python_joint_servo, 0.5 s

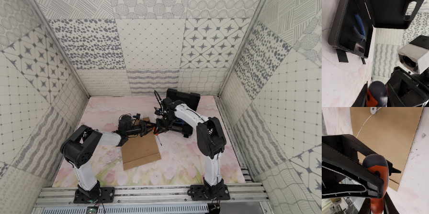R joints 29 113 92 -61 -39 11, 305 -23 134, -22 60 -77, 25 -73 -64, 19. L joints -28 107 44 44 41 -78, 347 -3 133, 32 -92 -23, 9 -21 97, 28. Camera -110 -42 874, 64 -1 -77, -2 -100 0
right.servo_j([0.499, 1.977, 1.604, -1.073, -0.677, 0.187])
right.gripper.move(0.019)
left.servo_j([-0.482, 1.862, 0.773, 0.771, 0.718, -1.354])
left.gripper.move(0.028)

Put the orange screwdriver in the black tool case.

right.servo_j([0.505, 1.983, 1.619, -1.093, -0.662, 0.170])
right.gripper.move(0.000)
left.servo_j([-0.439, 1.790, 0.705, 0.704, 0.756, -1.287])
left.gripper.move(0.050)
